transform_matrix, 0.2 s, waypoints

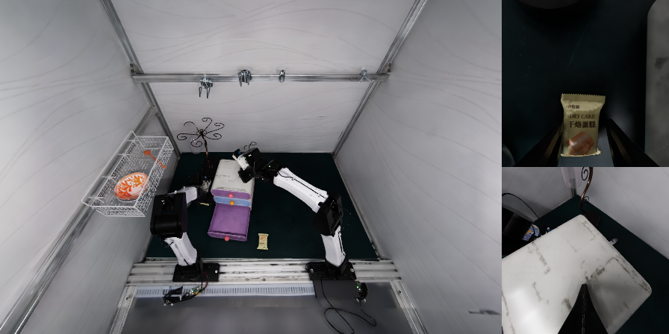R 403 106 240, 51 52 -68, 71 -70 0, 0. L 381 318 15, 38 -8 -92, -18 -98 1, 55. Camera -111 63 903, 64 -1 -77, -1 -100 0
right matrix: 0.479 0.713 0.511 0.403 0.487 -0.701 0.521 0.106 0.730 -0.001 -0.683 0.240; gripper: 0.000
left matrix: 0.907 -0.181 0.381 0.381 -0.162 -0.983 -0.083 0.318 0.390 0.013 -0.921 0.015; gripper: 0.055

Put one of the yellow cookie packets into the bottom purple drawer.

right matrix: 0.489 0.713 0.503 0.404 0.496 -0.701 0.512 0.107 0.717 -0.001 -0.697 0.231
left matrix: 0.905 -0.190 0.380 0.380 -0.173 -0.982 -0.077 0.322 0.388 0.004 -0.922 0.014; gripper: 0.049
